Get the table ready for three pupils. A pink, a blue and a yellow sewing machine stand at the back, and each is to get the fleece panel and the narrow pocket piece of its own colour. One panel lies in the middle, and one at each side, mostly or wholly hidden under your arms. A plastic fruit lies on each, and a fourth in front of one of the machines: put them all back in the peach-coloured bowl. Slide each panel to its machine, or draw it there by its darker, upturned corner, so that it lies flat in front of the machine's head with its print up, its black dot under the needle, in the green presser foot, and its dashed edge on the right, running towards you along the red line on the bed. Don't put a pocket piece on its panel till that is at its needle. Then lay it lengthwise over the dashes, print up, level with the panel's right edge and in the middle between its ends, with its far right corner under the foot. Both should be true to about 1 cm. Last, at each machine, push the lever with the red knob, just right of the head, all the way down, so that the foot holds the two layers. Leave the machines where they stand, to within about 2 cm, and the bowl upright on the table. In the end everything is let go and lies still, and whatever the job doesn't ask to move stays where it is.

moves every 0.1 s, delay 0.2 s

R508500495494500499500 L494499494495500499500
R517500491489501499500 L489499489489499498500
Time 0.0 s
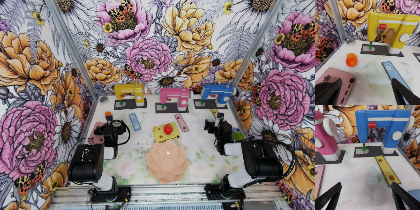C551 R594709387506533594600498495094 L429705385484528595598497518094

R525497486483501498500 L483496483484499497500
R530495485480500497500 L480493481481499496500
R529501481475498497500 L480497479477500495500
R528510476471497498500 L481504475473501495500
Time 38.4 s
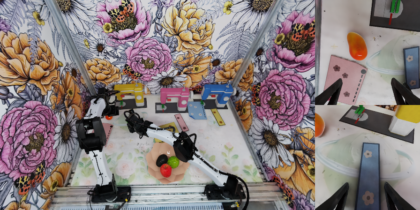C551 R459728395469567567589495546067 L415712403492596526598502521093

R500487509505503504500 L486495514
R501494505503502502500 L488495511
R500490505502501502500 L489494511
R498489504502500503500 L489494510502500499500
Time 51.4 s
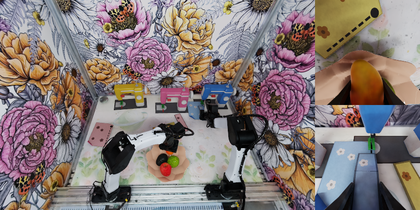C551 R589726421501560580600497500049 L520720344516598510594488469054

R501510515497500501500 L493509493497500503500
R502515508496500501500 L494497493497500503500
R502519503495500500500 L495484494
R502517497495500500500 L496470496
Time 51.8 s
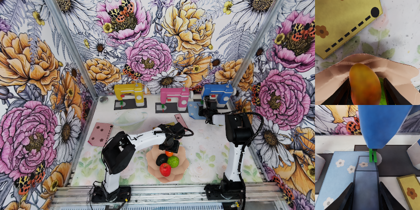C551 R588726428501558581600498501049 L520722344516598509595488470063

R502512496496500500500 L499456499
R502507496497500500500 L495454508502500497495
R502505496497500500500 L486459515503500496495
R502505496497500500500 L477471523505501495490
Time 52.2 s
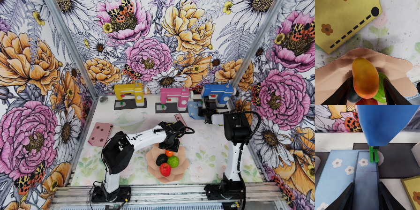C551 R588729428501559580600498501049 L520715344514599508595489470062

R502505496497500500500 L473478533507501494490
R502505497497500500500 L474486536508502493490
R501504497 L477494535509504493490
R500503498 L479497535509504492490
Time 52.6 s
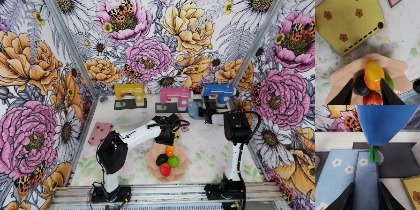C551 R589730428501560580600497501049 L512711352517598512595487473048

R500502499 L482496537510505491490
L483494539512505490491
L484492540513505490494
L484493539513505490500
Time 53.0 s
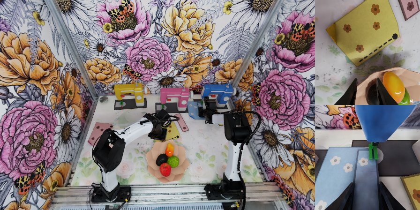C551 R589730427501562579600497501049 L503716362520597515595484473034

L486492539513505490500
L492490530511505492500
L494490527510505493500
L495493524509505494500
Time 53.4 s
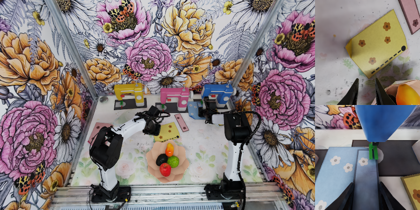C551 R589730428501562579600498501049 L496717373527594522594480471032

L494496522507504494500
L492498520506503496500
L494500517505503496500
L496500514505503497500
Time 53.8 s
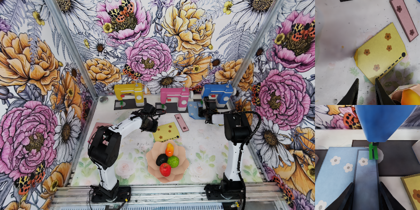C551 R589730428501562579600498501049 L494716378531591527592478469032

L497500513504503497500
L497500513504503497500
L497500513504503497500
L496499513505502497500
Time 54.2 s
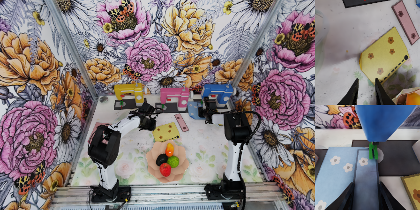C551 R589730427501562579600498501049 L492718381533590528592477468032

L498498511504502498500
L499497509504502498500
L500497507503502498500
L501496506503502498500
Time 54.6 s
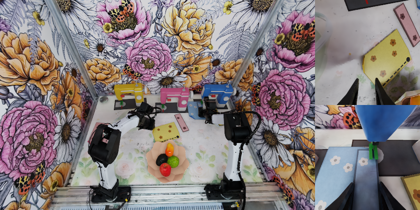C551 R589730427501562579600498501049 L491718383534590529591476467032

L500496506503502498500
L500496506503502499500
L500497505503501499500
L501498503
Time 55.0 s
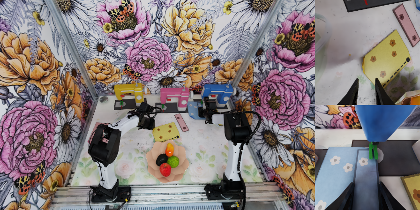C551 R589730427501562579600498501049 L491718384535589530591476466032

L501498502
hold
hold
hold
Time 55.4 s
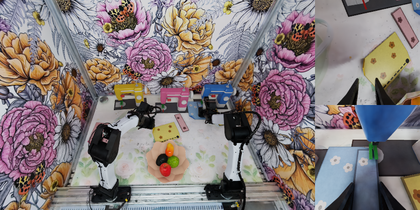C551 R589730427501562579600498501049 L491717385536588531590476465032

R500500500500501500518 L501509500
R500500500500501500518 L503519501
R500500500500500500512 L505529503499499500500
L508535505
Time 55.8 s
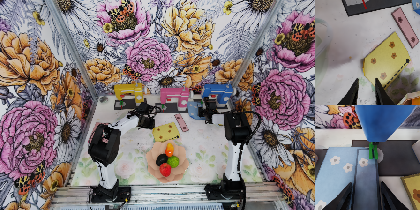C551 R589730427501562579600498501065 L491719385536588531590476465032

R500491499 L509532507
R500481498 L508526508
R500470495 L508514507502498499500
R500458491 L507506505502498499500
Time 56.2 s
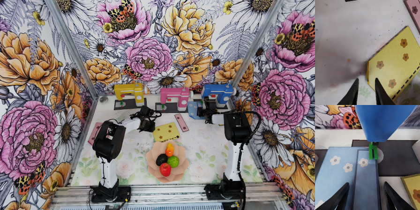C551 R589730427501562578600497501066 L492731386535589529591476466032

R501449485501501501519 L506501502502499499495
R502447481502501501519 L504500501501499500495
R502463481500501501510 L503501499500499500490
R504480475497501500511 L503500499500499500490
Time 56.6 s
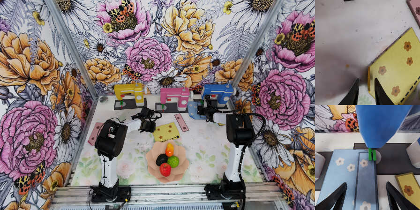C551 R589719426501561579600498501084 L493732387536588531591476465027

R504494471494502501510 L503501499500499500490
R504497469493502501506 L501501500500499501490
R504491474495502501500 L499501500500499501492
R504487479497502501500 L499501500500499501494
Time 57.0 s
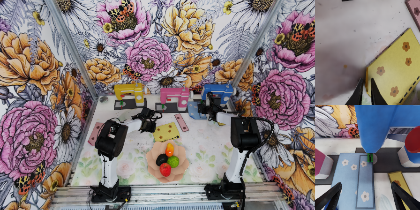C551 R590715421501563578600498501094 L494732387536588531591475466013

R504489480 L499501500500499500495
R503492480497502501500 L499501500500500500495
R503494479497502501500
R503493480497502501500
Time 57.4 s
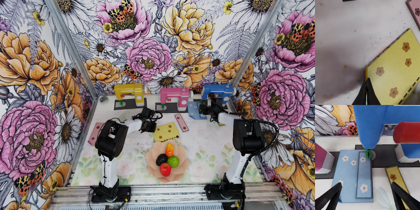C551 R591713418502564577600498500094 L493732387535588532591476467003

R503493481498502501500
R503493484 L499501499499500500505
R502495487
R501496489
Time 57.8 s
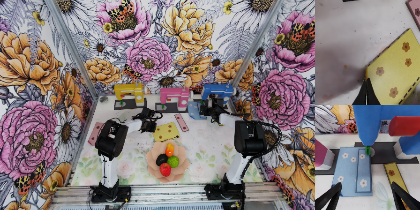C551 R591712415502565576600498499094 L493732387535588532591476467003

R501496489
R501496489
R501496489
R501496492
R501496496
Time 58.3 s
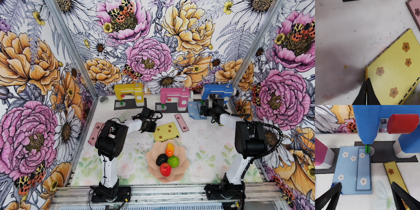C551 R591712413502565576600498499094 L493732387535588532591476467003

R501499498
R501502498
R500502499
hold
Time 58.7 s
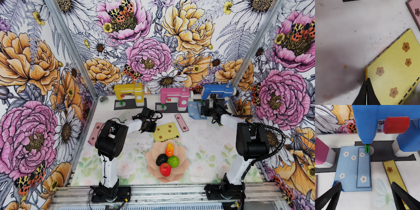C551 R591710412502566576600499498094 L493732387535588532591476467003

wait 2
L493494502499497500500
L485488504499494500500
L474486507500490500500
L463485510501487501500
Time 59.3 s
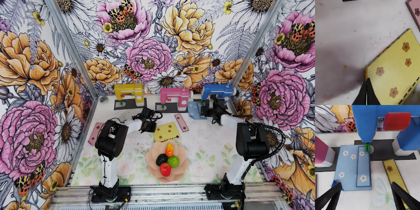C551 R591711412502566575600499498094 L493732387536588531591475467003

L454485512502483502500
L452485513503482502500
L453485514504482501500
L454486515504482501500
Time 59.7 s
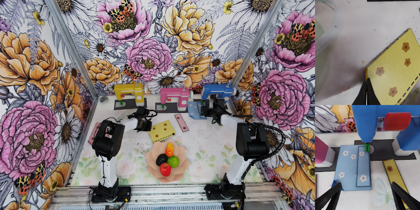C551 R591711412502566575600499498094 L482732388532589532594474480003

L454485515505482501500
L454485516505482502500
L453485516505481502500
L453485516505481502500
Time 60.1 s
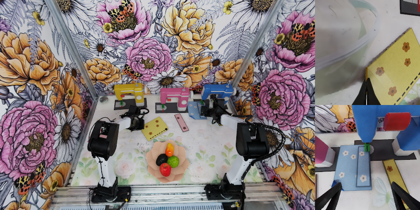C551 R591711412502566575600499498094 L468732391526590536596473496003

L452485516505481502500
L453485516506481502500
L453485516506482502500
L453485517506482503500
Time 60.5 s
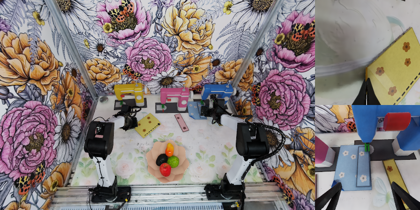C551 R591711412502566575600499498094 L454732394519590540596474514003

L453485519506481503500
L454485522506481503500
L454485525506481503500
L454485528506481503500
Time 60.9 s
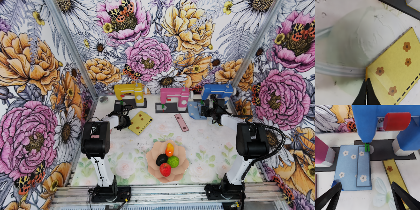C551 R591711412502566575600499498094 L441731396511590542592475530003

L454489527505480503500
L454491526505480503500
L453492524505478503500
L452492522505477503500
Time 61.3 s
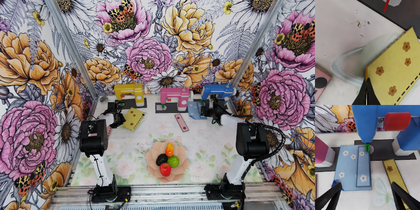C551 R591711412502566575600499498094 L428732401503590544585475546003

L452492519504475503500
L454491516503476503500
L462491512503479503500
L468493509502481503500
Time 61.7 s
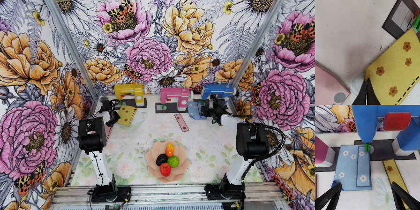C551 R591711412502566575600499498094 L416732405494589545574474562003

L472494508502483503500
L474494508502485503500
L475495506502486504500
L477495504502489504500
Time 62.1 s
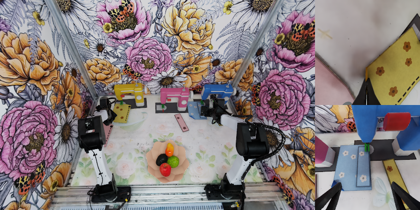C551 R591711412502566575600499498094 L410732407488589543565474572003

L479496504502490504500
L479497505502490504500
L478498505501489504500
L477499504501489504500
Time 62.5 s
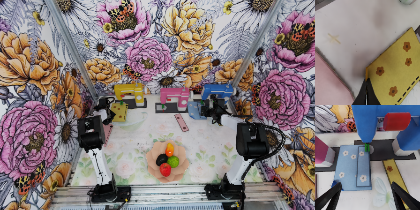C551 R591711412502566575600499498094 L407732407485589543560474576003

L480499503501491503500
L484499501500493503500
L486499501500495504500
L487499500500496504500
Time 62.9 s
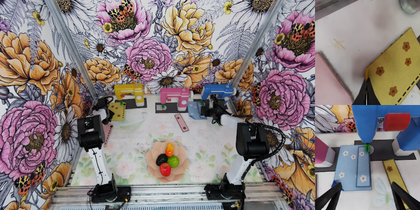C551 R591711412502566575600499498094 L405732408482589543555473579003

L488499500500496504500
L487499500500496504500
L488499500500496504500
L491499500500497503500
L495499500
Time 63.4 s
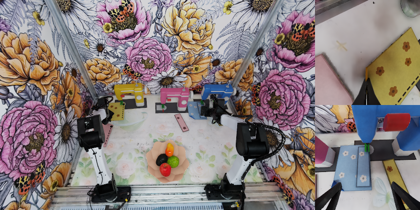C551 R591711412502566575600499498094 L403732408480588542553474580003

hold
hold
hold
hold
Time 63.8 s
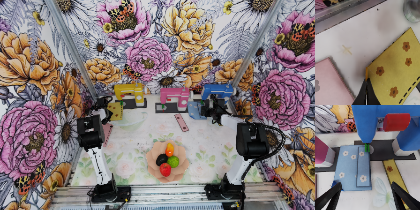C551 R591711412502566575600499498094 L401732407477588541553475581003

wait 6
L501500501500501500521
L501500501500501500521
L501499502501501500514
L500496502
L502486500
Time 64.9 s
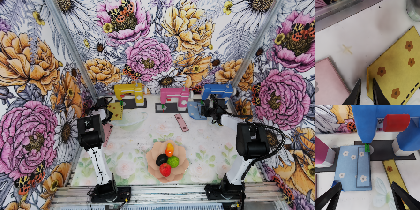C551 R591711412502566575600499498094 L401733407477589541552476582023

L503476497
L504463493501501500508
L505451489501501500508
L501445482503502500505
L497446476505503501500
L492459467504505500500
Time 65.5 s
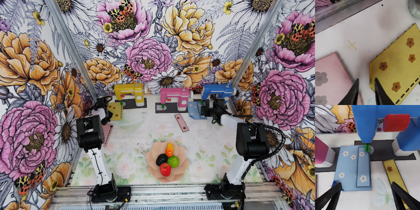C551 R591711412502566575600499498094 L402727404478590538552478582031

L491477458501506500500
L491489456500507499500
L493492458500509499500
L493490462502510500500
